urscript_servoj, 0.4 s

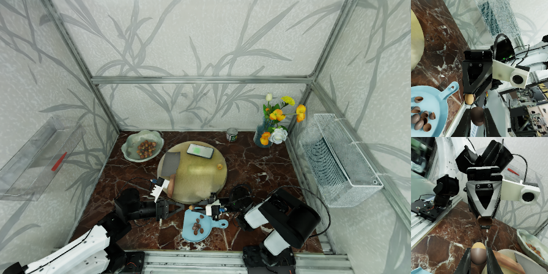R joints 37 90 12 82 -55 -25, 150 -14 180, -5 100 3, 88 3 48, 20. L joints -37 49 18 17 42 -50, 146 39 207, 13 -98 -18, -49 -22 84, 15. Camera -112 -62 888, 67 -1 -75, -3 -100 -2
servoj([0.6481, 1.5686, 0.2135, 1.4242, -0.9616, -0.4346]) # right
rq_move(202) # right
servoj([-0.6471, 0.8477, 0.3197, 0.3023, 0.7389, -0.8716]) # left
rq_move(215) # left

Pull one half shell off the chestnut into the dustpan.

servoj([0.6481, 1.5686, 0.2135, 1.4242, -0.9616, -0.4382]) # right
rq_move(233) # right
servoj([-0.6264, 0.8454, 0.3086, 0.2535, 0.7586, -0.8502]) # left
rq_move(255) # left
